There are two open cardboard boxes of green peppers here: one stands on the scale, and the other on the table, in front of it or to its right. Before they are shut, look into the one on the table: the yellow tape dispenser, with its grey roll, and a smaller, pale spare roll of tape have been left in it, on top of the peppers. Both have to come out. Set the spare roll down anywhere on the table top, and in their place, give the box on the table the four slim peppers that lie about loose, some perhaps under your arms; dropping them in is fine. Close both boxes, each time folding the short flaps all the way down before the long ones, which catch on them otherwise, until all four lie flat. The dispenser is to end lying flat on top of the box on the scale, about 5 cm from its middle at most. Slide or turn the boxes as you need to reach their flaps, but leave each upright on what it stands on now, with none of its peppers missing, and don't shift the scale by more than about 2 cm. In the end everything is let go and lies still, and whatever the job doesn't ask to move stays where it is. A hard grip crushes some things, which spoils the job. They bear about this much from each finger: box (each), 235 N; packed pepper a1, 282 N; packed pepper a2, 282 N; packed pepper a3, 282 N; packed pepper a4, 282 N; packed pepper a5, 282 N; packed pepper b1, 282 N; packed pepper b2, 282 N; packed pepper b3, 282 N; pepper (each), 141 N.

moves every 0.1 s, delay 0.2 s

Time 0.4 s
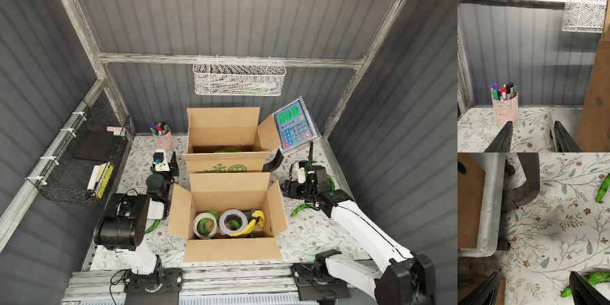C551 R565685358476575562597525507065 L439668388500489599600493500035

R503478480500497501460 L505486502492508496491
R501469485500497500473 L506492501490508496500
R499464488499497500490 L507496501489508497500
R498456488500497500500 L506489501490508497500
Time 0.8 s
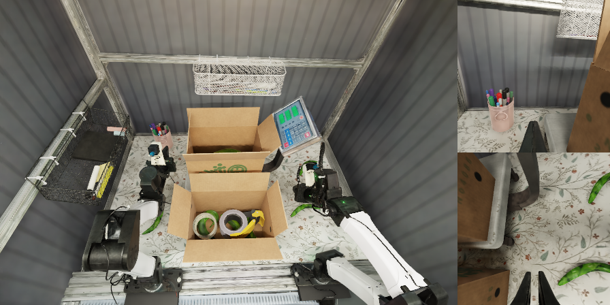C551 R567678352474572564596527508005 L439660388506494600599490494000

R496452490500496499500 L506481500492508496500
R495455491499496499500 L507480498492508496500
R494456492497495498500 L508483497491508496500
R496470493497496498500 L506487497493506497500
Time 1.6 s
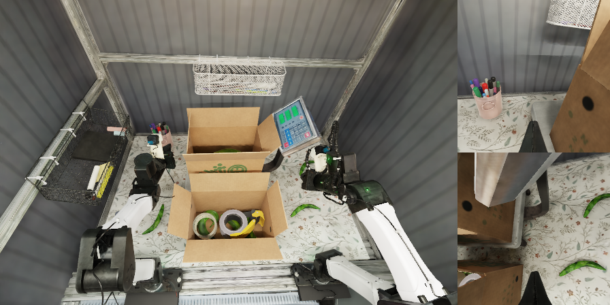C551 R565652351472572564596527512000 L442657388518513598597484485000

R494471502498497497500 L508477495494507496500
R493472505496497496500 L509478494492508496500
R490470510497496496500 L509477494492508496500
R489474515497496496500 L512473492490509495500
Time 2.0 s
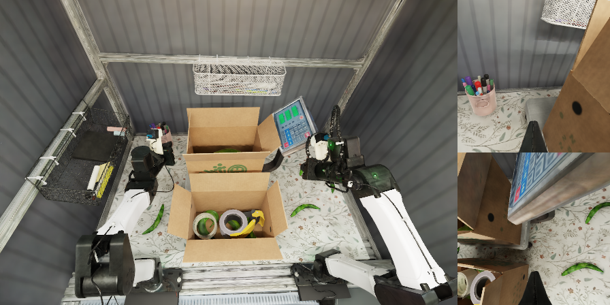C551 R562640354471572562595526515000 L444653388523520595596480481000

R488479516496496495500 L514472490488510495500
R485487523495496495500 L516470489485512494500
R483496527495496495500 L518472488483512493500
R483509528494497495500 L519479488481513493500
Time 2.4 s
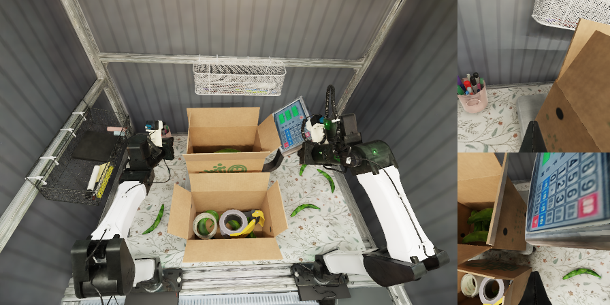C551 R557630361470574560595524518000 L447645388531527591594475475000

R483514529495497495500 L520487487478513493500
R483516527496497496500 L521492486478512493500
R483516524497497497500 L521492485480512494500
R481508517 L520495484484510494500
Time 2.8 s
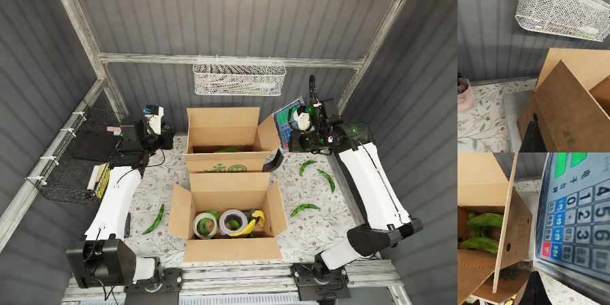C551 R551633372471579554596522519000 L452634387542537583589466470000

R478500512502499501500 L519496486486509495500
R472489510504500503500 L525501489490507496500
R469483509504500504500 L530501493494506497500
R464482511504501505500 L534504496496505498500
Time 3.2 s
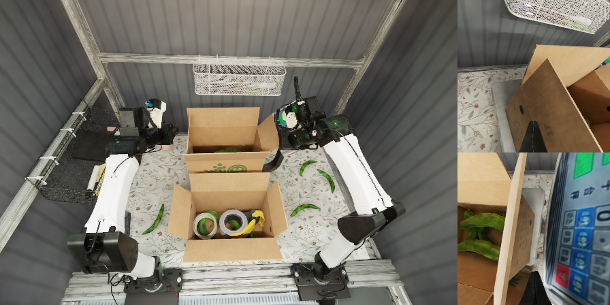C551 R545638376471582550596521521000 L455631385549547574586459469000

R463488508502501504500 L532504500498503498500
R462499505 L528509504
R462505505499501502500 L526512506499500499500
R465514507 L523517508
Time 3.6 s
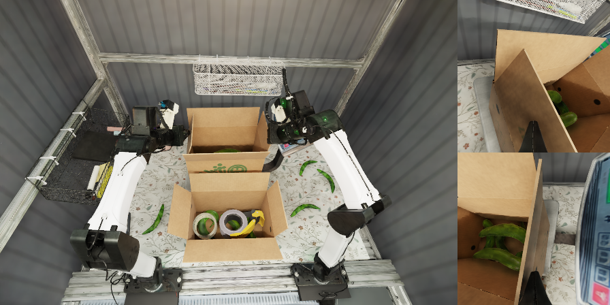C551 R533633380466577554594524524000 L466633383554549568583456466000

R467519508498501500500 L520518509499500500500
R472522512498502500500 L515518509
R475524514498502500500 L511516509
R482520513 L507512507
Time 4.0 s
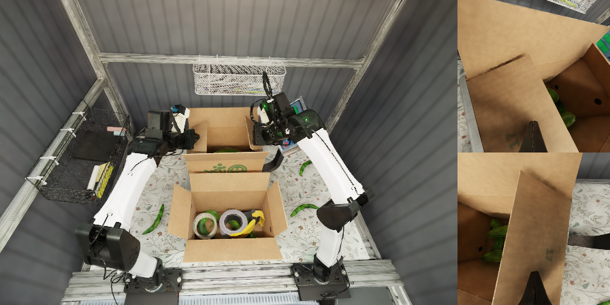C551 R522637380466579551594525525000 L474639384555552565582455466000

R488515511500502501500 L505508507501500500500
R491513508 L504505506
R492511508500501500500 L505505506
R493511506 L504505504
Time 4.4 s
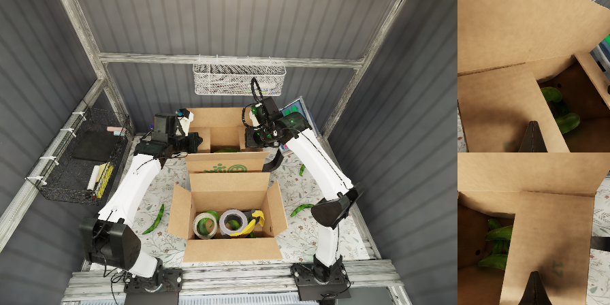C551 R518644383467580549594525523000 L476644385555553565583455466000

R494509505 L504507503
R495512504 L503509502
R496515502 L503511501
R497515500 L502513500
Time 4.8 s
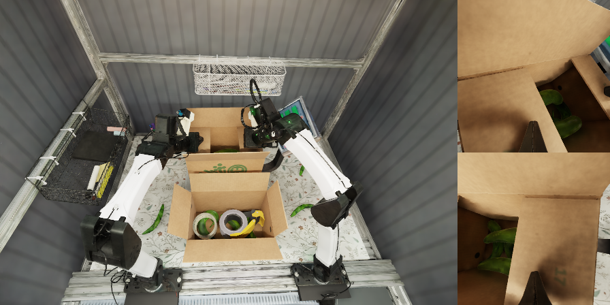C551 R517645384466580550594525523000 L476644386555551566583456465000

R497515500 L502514498
R498509500497500498500 L501514497496500500500
R498503499497500497500 L501515496495500500500
R499495498497500497500 L500505495495500501500
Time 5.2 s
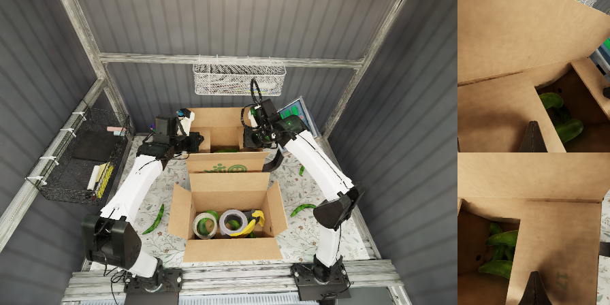C551 R516645385465578552594526524000 L477644387556549567582456464000

R500487496497500498500 L500496494495500501500
R502487492498500498500 L498491493495500501500
R504491490497500498500 L498486493496500500500
R505500489496500497500 L498484495
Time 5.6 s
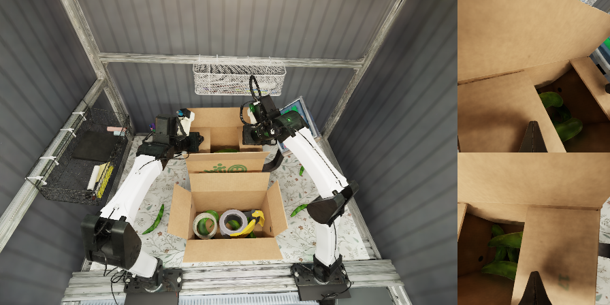C551 R516641386465578552594526524000 L477644387556550566582456465000

R503502492496500497500 L498486496
R502504493497500497500 L499487497
R501501495 L499487497
R501501495 L499486497
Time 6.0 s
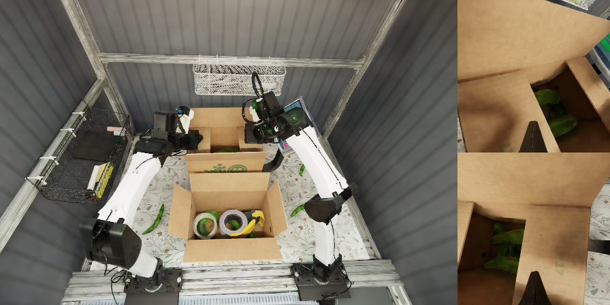C551 R517638384466579551594526524000 L476641385555552565582455466000

R501498495 L499485498
R500500496 L499488499
R499502497 L499491500
R499504498 L499494500
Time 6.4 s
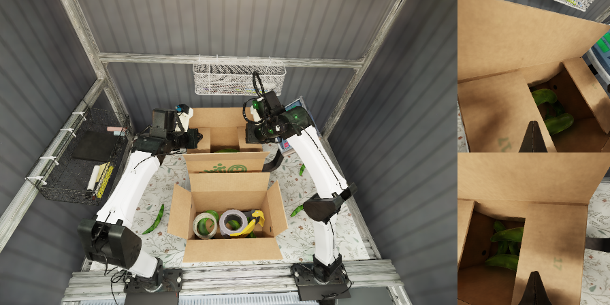C551 R518637382466579550594525524000 L476638384555553565583455466000

R499504499 L499494500
R499504499 L499494500
R498503500 L500495500
R498503500 L501497500
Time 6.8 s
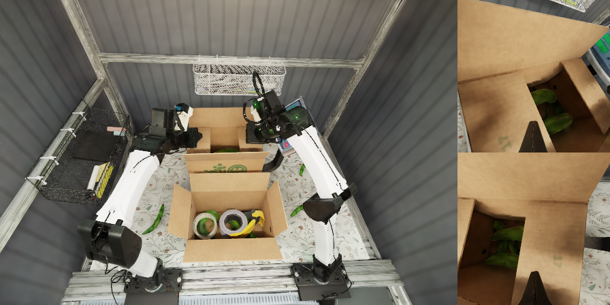C551 R518637382466580550594525524000 L476637384555553565583455466000

R499502500
hold
hold
hold
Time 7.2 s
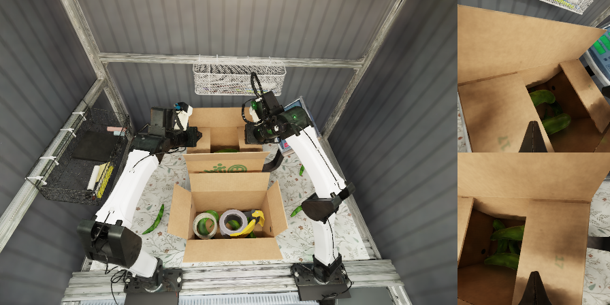C551 R517638382467580549594524524000 L476636384556552565582454466000

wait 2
R500492502503498503500 L490499506502502500500
R500484503506496504500 L480497511504505500500
R498472502510493507500 L469496517507508499500
R498457499515489509500 L466496517508511499500
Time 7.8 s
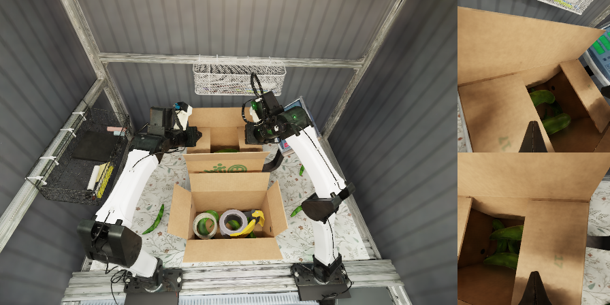C551 R517639382467581549594524523000 L474636385557551565582454465000

R497447490517487510500 L469497516510514498500
R497443484518486510500 L473496516511516498500
R493447474517486509500 L476496517512517497500
R491454467516485507500 L478495520513518497500
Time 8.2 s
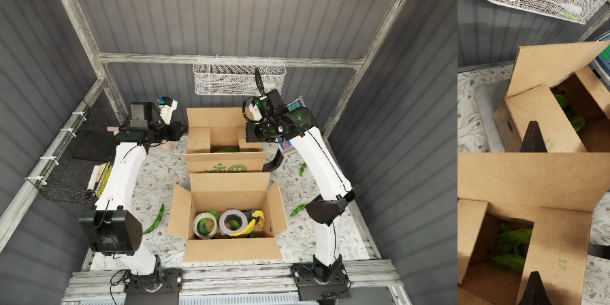C551 R517632381460575553591526532000 L461636392561546565579455458000

R490467474512488505500 L488496512510515497500
R489470471512488505500 L493498514511515497500
R489473470511489504500 L496499516511516497500
R488477462511488503500 L499498525513518496500
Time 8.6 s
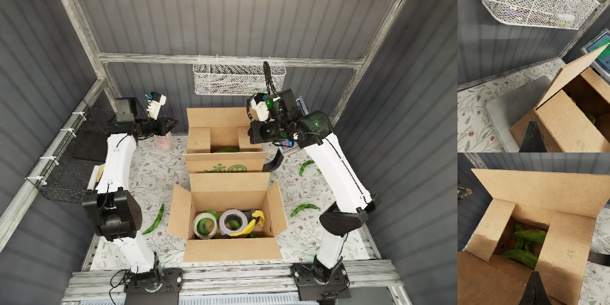C551 R515621372451566556586526544000 L451636400569538561572458445000

R488474458513488504500 L501502530514518496500
R490478458514488504500 L512505528513520495500
R491481460514489503500 L520504526514521495500
R489489466515489503500 L530500521515521496500
